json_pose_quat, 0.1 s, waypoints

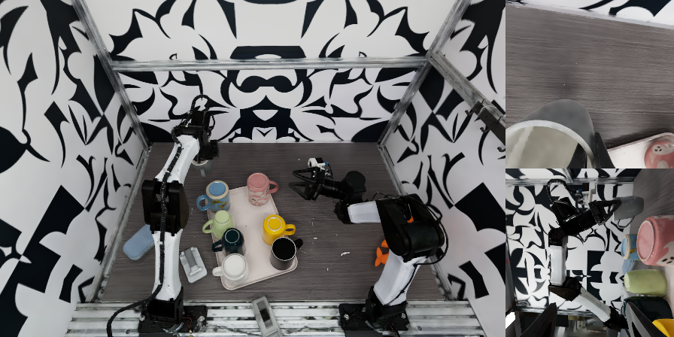R 376 -80 210, 25 97 8, 5 7 -100, 68. L 544 230 144, 44 -7 -90, 6 -99 11, 9. Camera -119 64 893, 62 -1 -78, -1 -100 0
{"right": {"position": [0.376, -0.080, 0.210], "rotation": [0.729, -0.673, 0.075, -0.101], "gripper": 0.068}, "left": {"position": [0.544, 0.230, 0.144], "rotation": [0.046, 0.973, 0.042, 0.224], "gripper": 0.009}}

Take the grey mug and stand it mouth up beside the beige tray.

{"right": {"position": [0.375, -0.081, 0.197], "rotation": [0.732, -0.667, 0.127, -0.057]}, "left": {"position": [0.524, 0.236, 0.107], "rotation": [0.005, 0.984, 0.004, 0.178], "gripper": 0.000}}
